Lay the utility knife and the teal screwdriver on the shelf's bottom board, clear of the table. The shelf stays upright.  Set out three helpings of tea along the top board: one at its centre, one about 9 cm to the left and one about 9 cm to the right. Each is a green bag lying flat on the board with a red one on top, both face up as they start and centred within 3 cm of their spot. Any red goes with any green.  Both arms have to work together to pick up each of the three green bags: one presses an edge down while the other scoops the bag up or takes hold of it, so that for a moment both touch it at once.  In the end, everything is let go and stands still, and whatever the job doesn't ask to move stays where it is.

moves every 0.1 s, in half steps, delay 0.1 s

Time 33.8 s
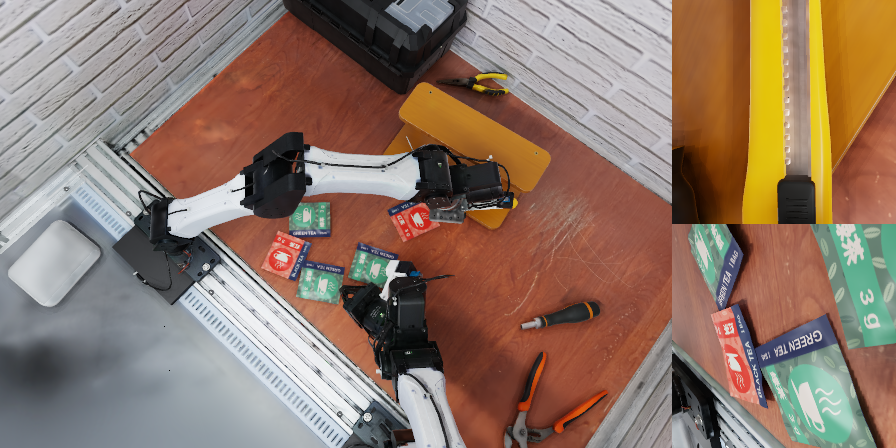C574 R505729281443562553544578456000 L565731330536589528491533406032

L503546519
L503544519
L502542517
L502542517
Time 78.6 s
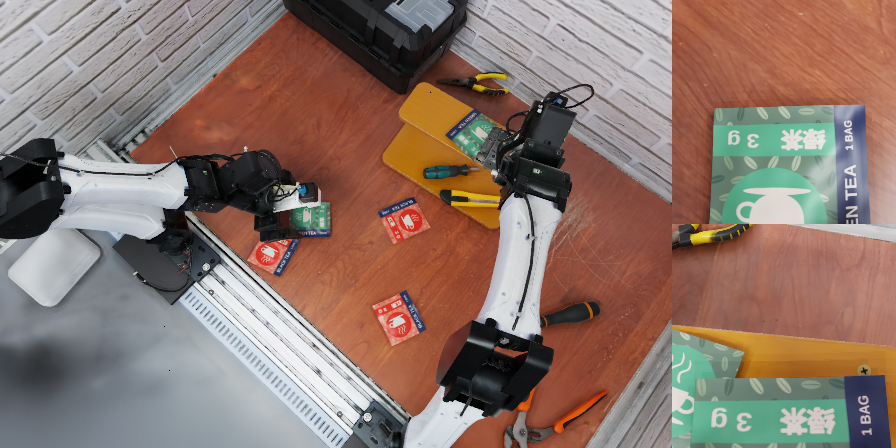C574 R584697339526580555588503453077 L484732321562578502501501400088

R541528507501520492500
R538524510502518493500
R535522510503514492500
R532526509503512492500
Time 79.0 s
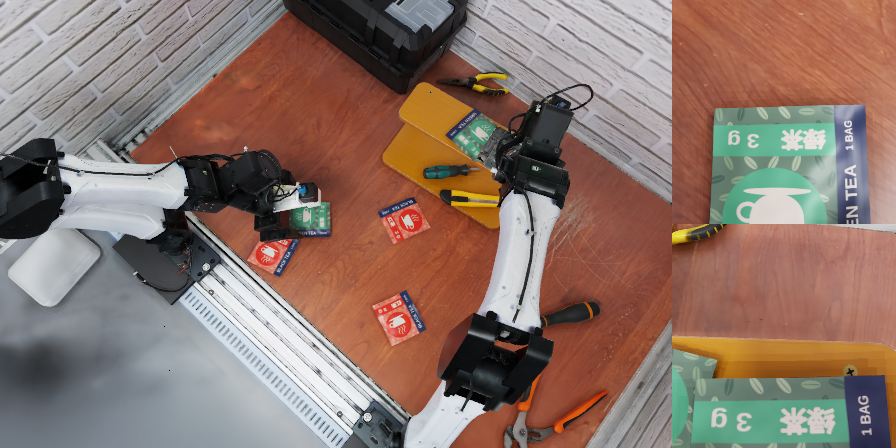C574 R586700339529580552586503448077 L484732321562578502501501400088

R531528508503510492500
R529534506503510492500
R528526508503510492500
R529518509503510492500
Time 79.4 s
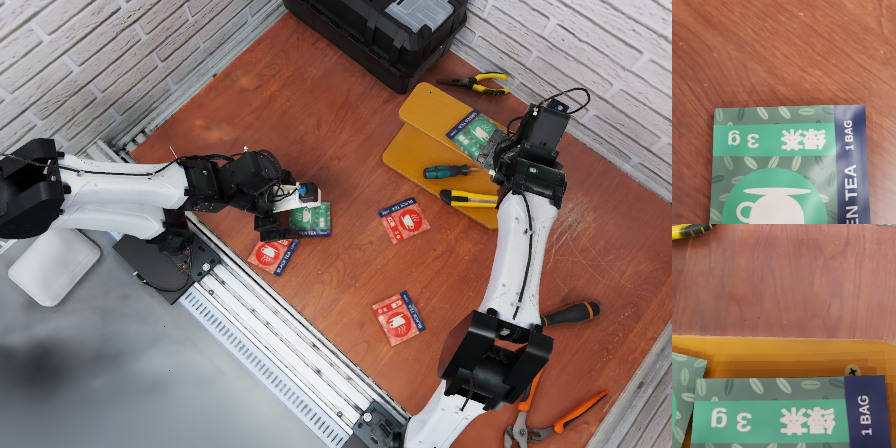C574 R586703339529581551585503448077 L484732321562578502502501400088

R529508509505510490500
R529508509505510490500
R529508509505510490500
R528510508503510492500
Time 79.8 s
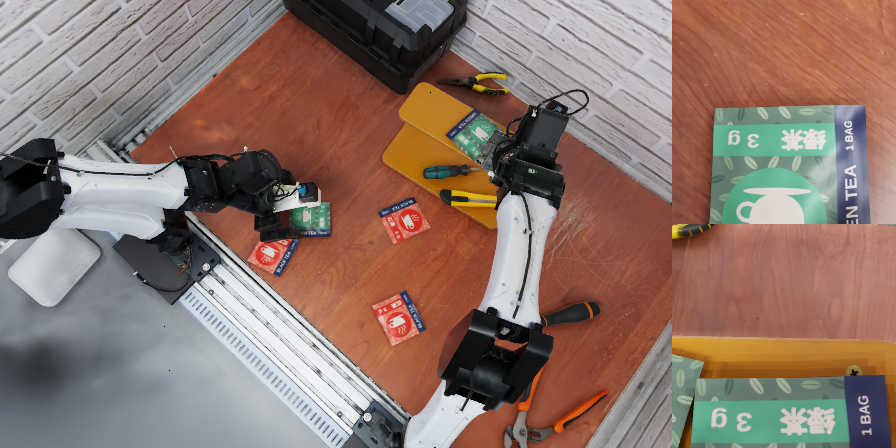C574 R587703339530580552585503447077 L484732321562578502502501400088

R524510506502508493500
R518512503500506494500
R508508501
R503504500
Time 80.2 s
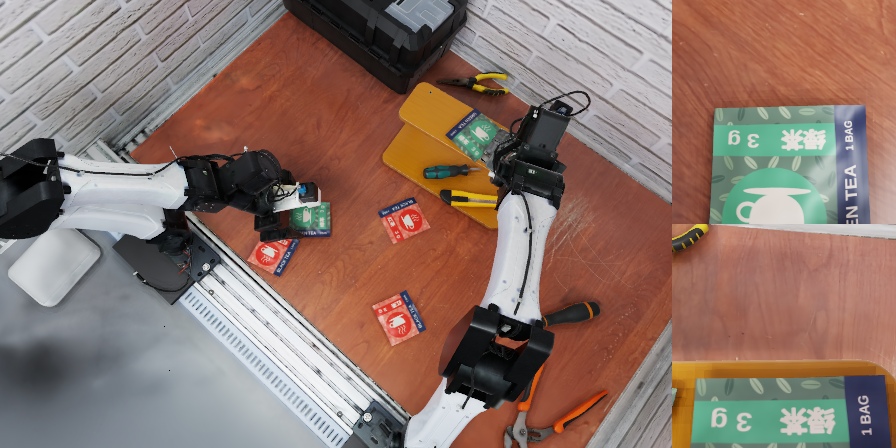C574 R590704340534578552583501444077 L484732321562578502502501400088

hold
hold
hold
hold
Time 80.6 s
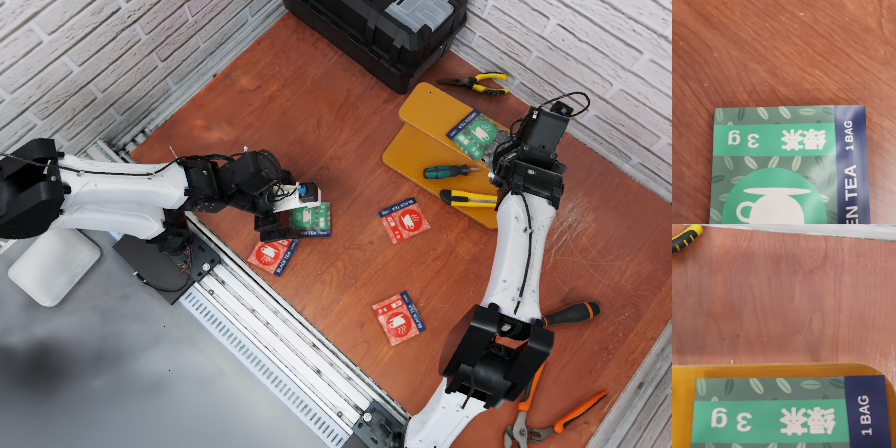C574 R590704340535578552583500444077 L484732321562578502502501400088

hold
R497500500498498501514
R497500500498498501513
R497500500498498501508
hold
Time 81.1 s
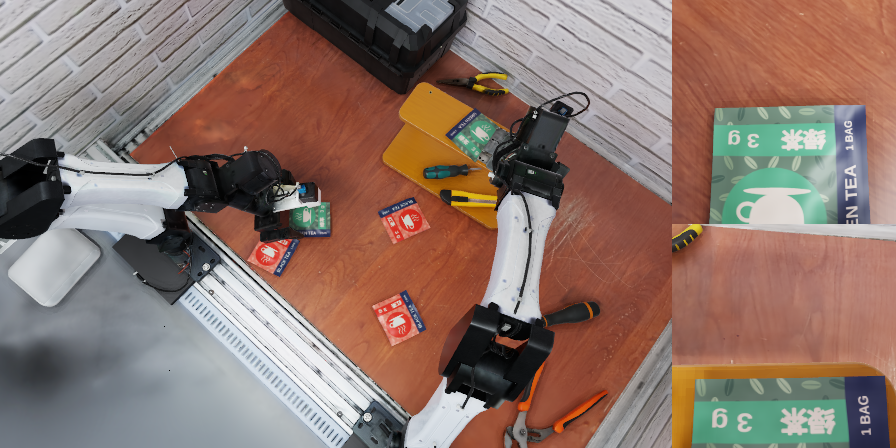C574 R590705340535578552583500444088 L484732321562578502502501400088

hold
R497496500
R498496501
R498494501
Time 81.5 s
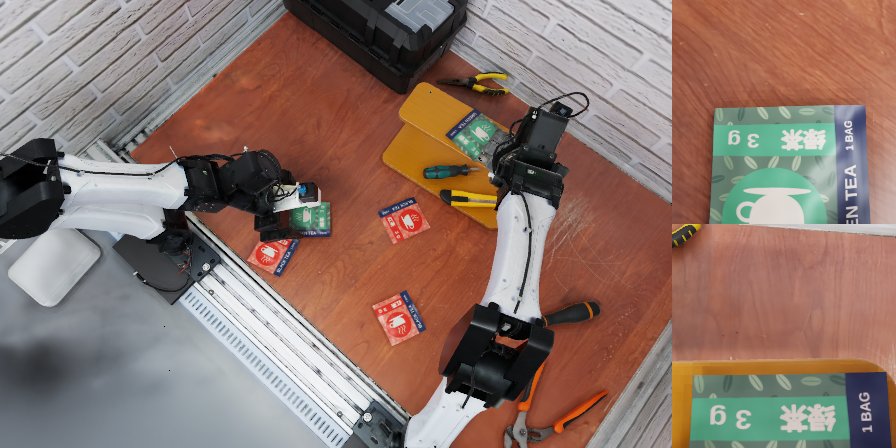C574 R590705340535579551583500444088 L484732321562578502502501400088

R501482504
R502470506
R501454504
R500448500
